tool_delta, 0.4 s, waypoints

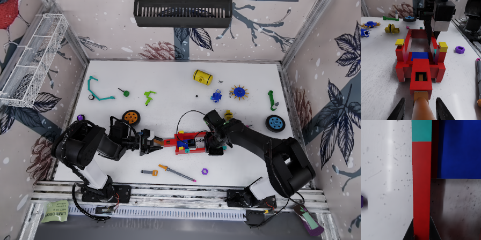R 113 881 295, -26 97 -2, -7 0 100, 12. L -100 859 319, 97 25 5, 6 -3 -100, 36. Camera 908, -1 89 45, 100 1 0

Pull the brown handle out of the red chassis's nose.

R500500500500500500488 L502498501502500503494
